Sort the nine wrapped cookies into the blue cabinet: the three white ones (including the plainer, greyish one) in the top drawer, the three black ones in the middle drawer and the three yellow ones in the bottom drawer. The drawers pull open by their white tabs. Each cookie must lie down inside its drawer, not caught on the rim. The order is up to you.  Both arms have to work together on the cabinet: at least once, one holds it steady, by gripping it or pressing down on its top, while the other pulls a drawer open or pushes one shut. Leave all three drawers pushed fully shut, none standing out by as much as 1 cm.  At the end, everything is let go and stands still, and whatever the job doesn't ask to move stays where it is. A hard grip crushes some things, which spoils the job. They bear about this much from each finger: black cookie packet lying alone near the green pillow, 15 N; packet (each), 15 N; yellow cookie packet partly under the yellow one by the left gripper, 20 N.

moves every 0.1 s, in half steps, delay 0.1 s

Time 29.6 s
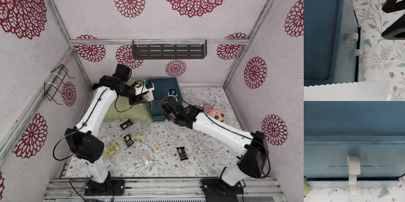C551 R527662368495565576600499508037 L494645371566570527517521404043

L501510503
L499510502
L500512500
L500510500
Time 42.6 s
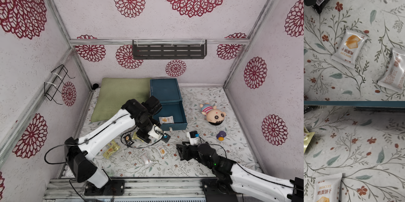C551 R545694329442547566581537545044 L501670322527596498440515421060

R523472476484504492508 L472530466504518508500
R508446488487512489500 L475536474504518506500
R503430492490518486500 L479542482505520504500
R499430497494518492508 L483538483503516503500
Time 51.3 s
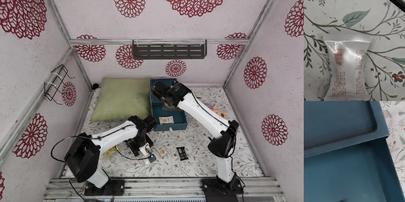C551 R533657369523581553597487478000 L489699318509599486419499442065

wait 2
R500502500500500500514 L509520510511500504500
R500502500500500500514 L517538517525500507500
R500500500500500500508 L521556512530498511500
L526560505532498511500
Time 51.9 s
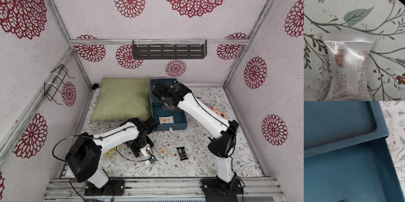C551 R533657369523581553597487478013 L490704317505599491418499442065

L523560506525496507500
L521560507520496503500
L516556510515496501500
L512550508511498500500
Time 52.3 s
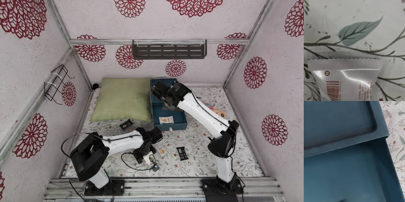C551 R533657369523581553597487478013 L491715315500600497419498442065

L508540507506498500500
L501532503504500501500
L502518505504500499495
L504508506504502499495
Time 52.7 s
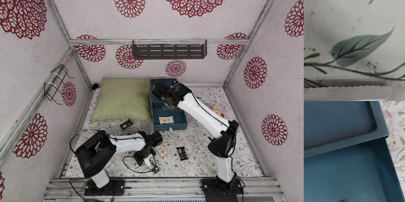C551 R533657369523581553597487478013 L490721314498600497419497441063

L506500506505502498495
L504498506504502499495
L504498506504502499495
L502498505504502499495
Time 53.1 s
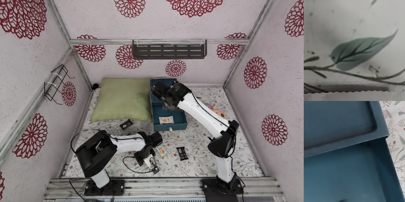C551 R533657369523581553597487478013 L491721315499600498419498441055

L502498505504502501495
L503498503504502501495
hold
hold
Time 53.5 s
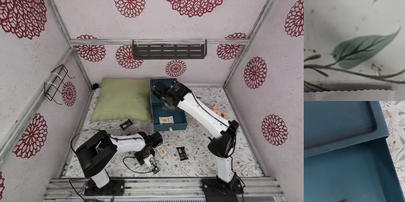C551 R533657369523581553597487478013 L491721315499600499419498442049

hold
hold
hold
L502498501501500498495
L502498501501500498495
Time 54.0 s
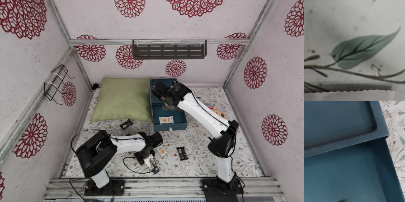C551 R533657369523581553597487478013 L491721315498600500419498442046

L502498501501500498495
L502498501501500498495
L502500501500500500495
L502498501500500500495
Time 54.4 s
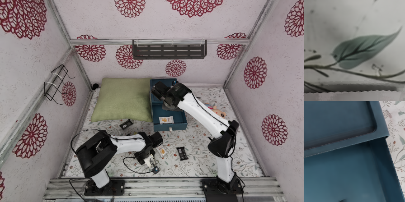C551 R533657369523581553597487478013 L491721315498600500419499442041

L502498501500500500495
L502498501500500500495
L502498501500500500508
R499496478497494508500
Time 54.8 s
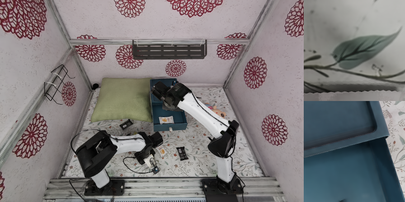C551 R533657369523581553597487478013 L491721315498600500419499442040

R499492455493488512500
R505486432493484514500
R510466419498482518500
R504464412502480518500
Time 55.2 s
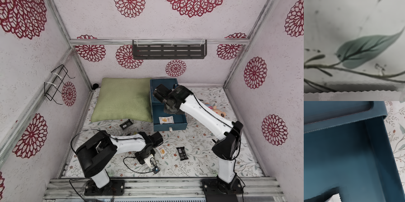C551 R535658360518585550598490483013 L491721316499600500419499442040

R498474412503478516500
R487494419502480511507
R480510425503480510507
R469522432507482509511 L488482492495498502500
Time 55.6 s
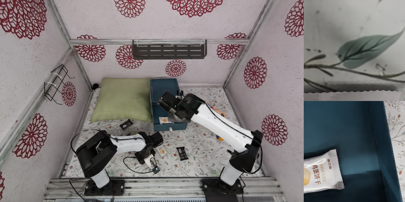C551 R534657348510586551599493492020 L491721316499600500419499442040

R465530438509482512507 L480462484493498508500
R459534449512482515510 L478436490493496502500
R457538461513480517507 L482418498496494492500
R456542469515478518511 L475414506498490482500
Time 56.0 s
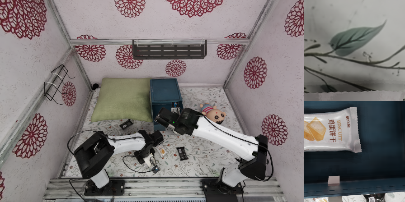C551 R529667337504586552600494503033 L490714315498600499419498441040

R456544476516474521507 L466420511498486476500
R455544477516470521510 L459428515497484473500
R456542480516468521507 L459432515496484469500
R454542479519466519511 L462432516496482469500
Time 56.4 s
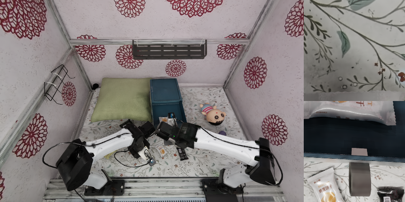C551 R525680332492583555599498517048 L483700321513599503429511430040

R454544479519464519507 L466430518496482469500
R458546476517464519510 L475426521499480474500
R460544475517464519507 L481422523500478477500
R468544470515468516509 L494422521502476484500
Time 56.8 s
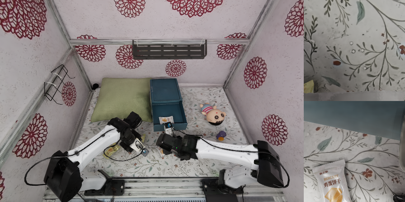C551 R524691328483581556595499530060 L478690325523597506440519422040

R477546464513470511506 L503424520501474490500
R480526474511476510500 L509444512500480494500
R486526469509480510500 L517450512499476497500
R489530464509482510500 L522454514499474504500
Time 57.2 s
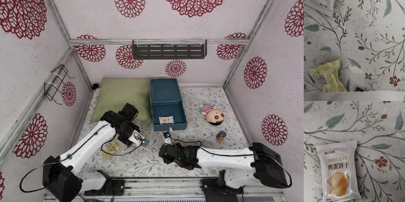C551 R523700322477580555591498541065 L479679329526596512450524417040

R493524468508484507500 L521462514499478504500
R493508485508490507500 L527458518502474505500
R487486500507496509500 L531456520502470507500
R488484504507498509500 L547448528504468508500
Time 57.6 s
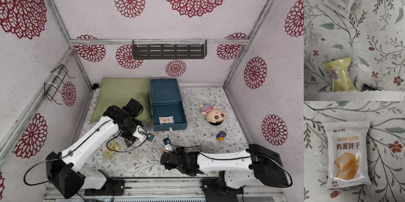C551 R523705318473580554588498547065 L485671331523596514457523412040

R493486502506498506500 L552448533504466508500
R495486502506498506500 L550454539504464506500
R495486502507498505500 L549458541502464505500
R497488501507498505500 L549462547504464501500
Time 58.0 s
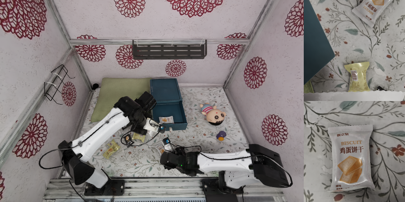C551 R522704318472579555588499547065 L496662337518596520469525408040

R497492501 L551466554504466499500
L529480538504474499500
L529484542505476498500
L536484549506476496500
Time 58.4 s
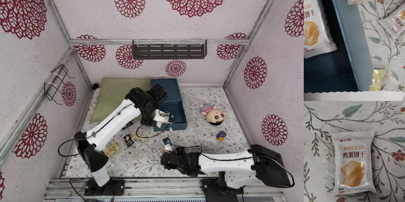C551 R522703318470577557588499547065 L503658343516596523481526405040

L534484546506482496500
L540492555507482492500
L539494558508480490500
L534492553508484490500
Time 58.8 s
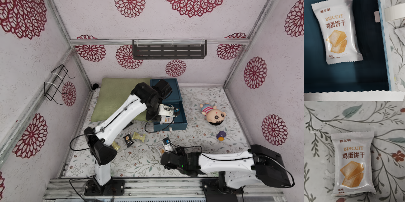C551 R522703318470577557588499547065 L509655351517595527490529405040

L537496558510482489500
L531502556510484491500
L534502559510484489500
L530502551510486489500
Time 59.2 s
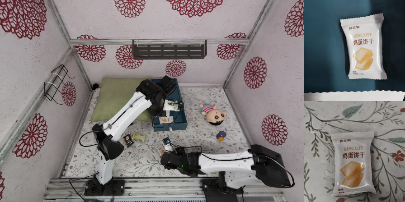C551 R522703318470577557588499547065 L514655357518593531498532405040

L525504547510486489500
L520504545510488489500
L520504545510488489500
L520506545510490491500
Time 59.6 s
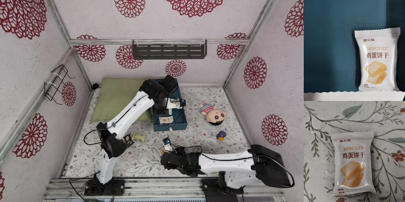C551 R522703318470577557588499547065 L517656360520592533503533406040

L518510545510490491500
L518508545510490491500
L516506544510490491500
L513510541509490493500
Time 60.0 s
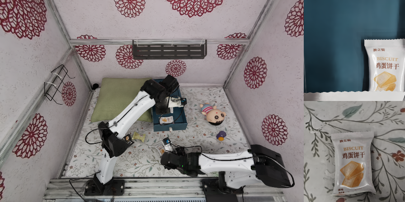C551 R522703318470577557588499547065 L519657362521591535506534406040

L510510538508492494500
L507508532508494496500
L506508530505496498500
L505510527505496498500
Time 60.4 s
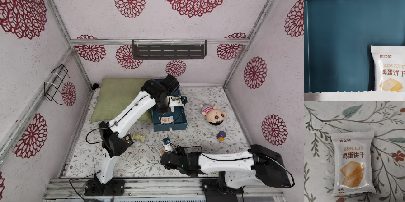C551 R522703318470577557588499547065 L519657364521591536508535407040

L505508527505496498500
L504504525506496496500
L503504522505496498500
L503506514
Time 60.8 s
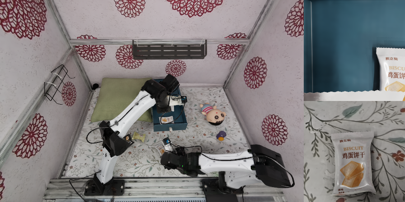C551 R522703318470577557588499547065 L520657366522590538510537408040

L504506508
L502504501
hold
hold
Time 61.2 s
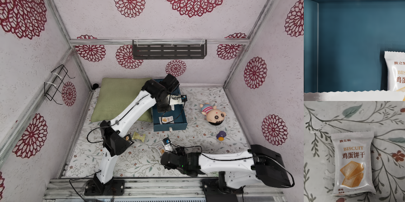C551 R522703318470577557588499547065 L520658367522590539510537408040

hold
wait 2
R482508515499498504500 L499518502497500503500
R466514530499498510500 L497536508492500506500
R456526546500498511500 L496558511488500509500
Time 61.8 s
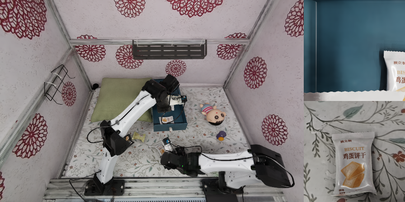C551 R520705320469577556588500548065 L520661367520591537510536407040

R454532556501498509500 L494570517485500512500
R456538550502496507500 L492574516485500512500
R458542545502496507500 L495568515487502512500
R464542534502496507500 L494558511488502510500
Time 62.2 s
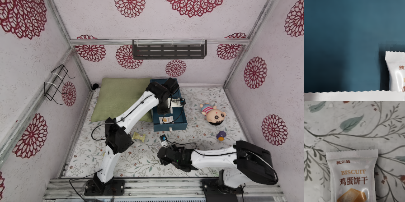C551 R517712326470577557588500547065 L518671370513594531510530405040

R473542527502498507500 L497548509490504509500
R485540518501498503500 L497530508494504506500
R495540513498498499500 L497514503
R496528511498498499495 L497502501498504499514
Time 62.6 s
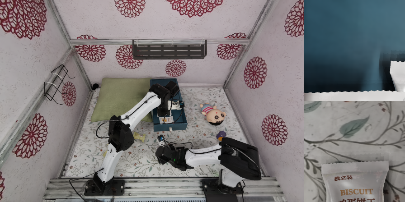C551 R516719329470577557588499548065 L518678371510596527509527404040

R495516509497500501495 L498496499498502499512
R494506506499500502495 L498498499498502499507
R494506506499500502495 L498498499
R495506507499500502495 L499498497
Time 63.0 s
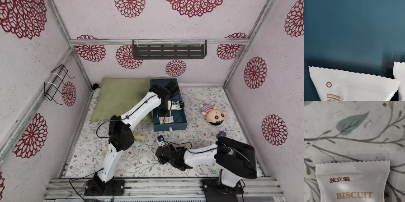C551 R516720329470577556588499548058 L518677371510596528509527404053

R495506507499500502495
R496506505499500502495 L499498497
R497502503500500500495 L499498497
L501496498
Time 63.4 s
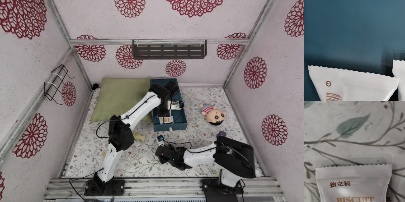C551 R515720330470577556588500548051 L518677371510596527508526404053

hold
hold
L500504500
R500502500498500499495 L500482494503500497500
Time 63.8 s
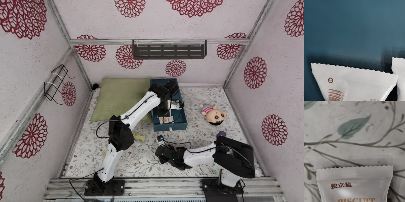C551 R515720330469577556588500548050 L518677371511596527508526404053

R500502500498500499495 L501458490509500493500
R503502499498500499495 L500432481512498490500
R503502499499500497495 L497408473516496485500
R503502499499500497495 L477392468515484482500
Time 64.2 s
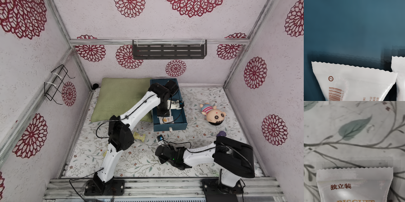C551 R515720330469577556588500548042 L517672370513595529510528405053

R503502499499500497495 L462390463511472481500
R503502499501500498495 L446414461502460484500
R503502499500500500495 L436440466496452488500
R503502499500500500508 L430464471490448492500
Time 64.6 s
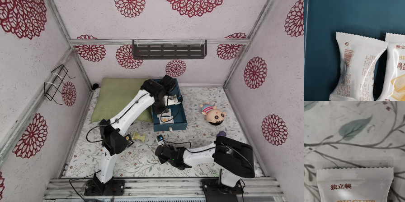C551 R515720330470577556588500548042 L513660366516593533524529407053

L426476476489444494500
L425480477489444494500
L428480476491444495500
L429482479493442495500
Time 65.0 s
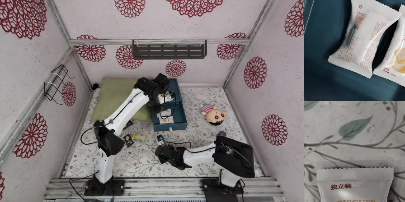C551 R515720330470577556588500548042 L504659364510595529547521414053

L431486479494442498500
R519490490498500493500 L432494482494442500500
R534478482497502486500 L434498483496442501500
R545456476496504482500 L438506484497442503506
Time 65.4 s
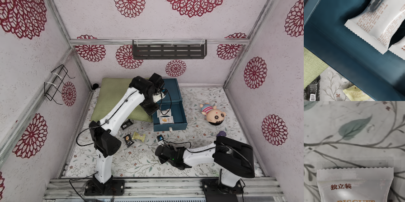C551 R516720329472578555588498548042 L495661362503597525568516429053

R546432474497506484500 L442510485499442504506
R536410477499510491500 L447516487501442503500
R528396480499514496500 L448522490503442503500
R531394484501520496500 L452526491506442502500
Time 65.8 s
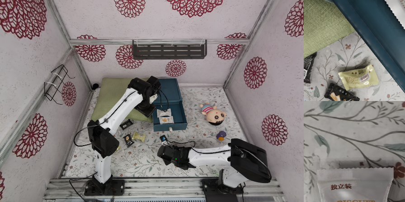C551 R523709325480582553589493546042 L488668360493598518586515451058

R536398481500524494500 L459528496509442499500
R540400483500524494500 L462532493512442496500
R541400487502526494500 L463534491515442495500
R541396493504526495500 L464536487515440493505
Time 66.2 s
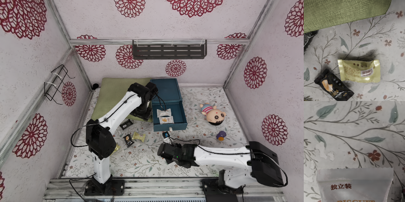C551 R526697322486584553592491539042 L483676357489598514595515471058

R537392496504526495500 L464536487517440489505
R533390501505524498500 L464538483517440487500
R532390505507524498500 L464538481518442485500
R532392511508522496500 L468538478519444483500
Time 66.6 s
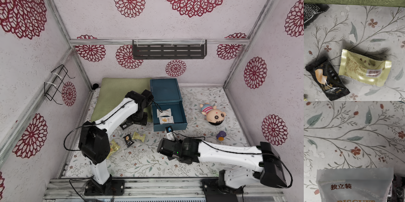C551 R529683322494585553595489529042 L477685352487598512599513498063

R529394519508520496500 L470538477519444481500
R527400531508520494500 L469542474518444481500
R526410539507520492500 L467544473515444482500
R525420549507518492500 L462544469512444485500
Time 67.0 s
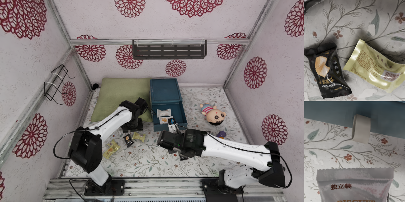C551 R530668326498584555597488522042 L471694346491599512597506525063

R522426552507516492500 L460544464510446491500
R519442541506512494500 L469530474509458493500
R517450548507510492500 L483512488508472494500
R516452561507510492500 L493498502510484495500
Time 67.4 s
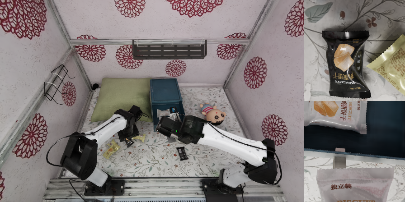C551 R531661333504584555598486514042 L466700341491599510590503544063

R515454578508510490500 L497494503509492499500
R514458586506512489500 L494494498506494500500
R514470586504510489500 L493494495506496500500
R513476588505508487500 L493494495506496502500
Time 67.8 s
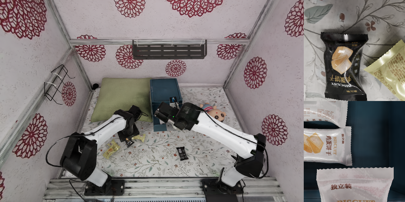C551 R532656346511583554598483506042 L466700342493599512588501547063

R511482557505504491500 L492496497
R510484550505504491500 L494498498
R511484546505504491500 L494502498
R506482553506504494500 L494502498
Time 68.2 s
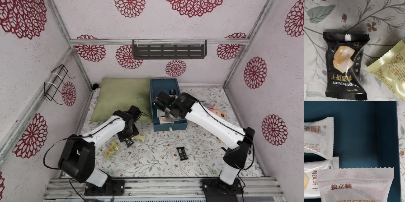C551 R532657355517584552598478504042 L466700341492599513587500548063

R511486540506504494500 L497500501
R511486534506504494500
R509484529508502494500
R506482532508504496500
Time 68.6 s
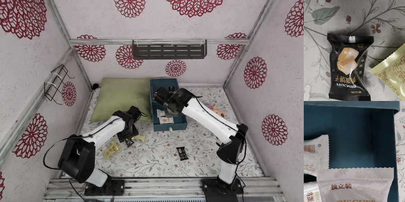C551 R533658361520583551597476502042 L465700341491599514587501549063

R505486527508504496500
R507486528508504496500
R508486524508504496500
R506484525508502496500
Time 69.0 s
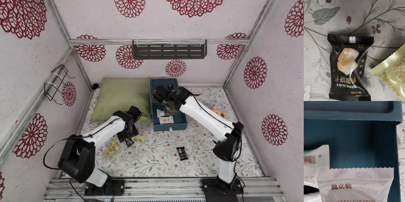C551 R533659364522583551597475501042 L465700341491599514587501549063

R506482525508502496500
R506482519508502496500
R508482513508502496500
R508480507507502498500
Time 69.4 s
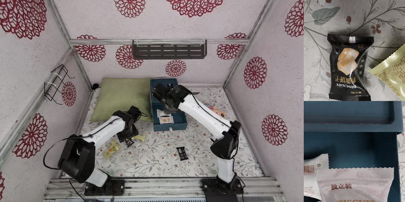C551 R533660367522583551596474501042 L465700341491599514587501549063

R508480507507502498500
R506480508509502499500
R506480508509502499500
R504482508507502498500
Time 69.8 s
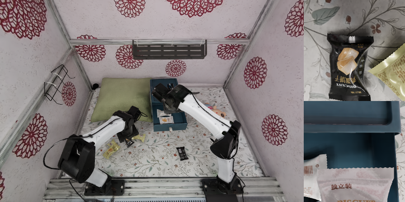C551 R533658367523582552596473500042 L465700341491599514587501549063

R502488505
R503494503
hold
R501504498
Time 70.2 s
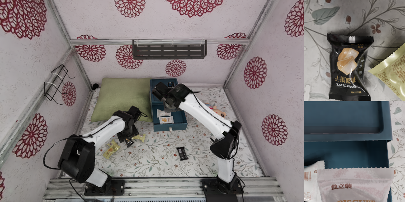C551 R534657368524581553596473499042 L465700341491599514587501549063

R501504498
R501504498
R501504498
R500504500
R500504500
R500504500
R500504500
hold
R492520510502500505500 L502516511505500498500
R484534522507500509500 L506534524508500494500
R487548525509500512500 L503556522508500494500
R487540525512498515500 L495574513
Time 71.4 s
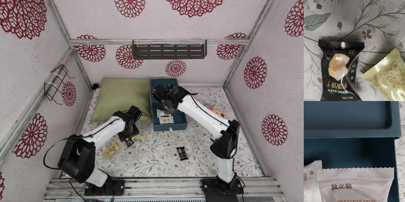C551 R534666369527582551595470499042 L467702344494598518587497548063

R493530521512498515500 L492582506
R492518516514498515500 L492578506498500499500
R497510509510498514500 L490570503498500499495
R501510503507498509500 L491564501497500501495
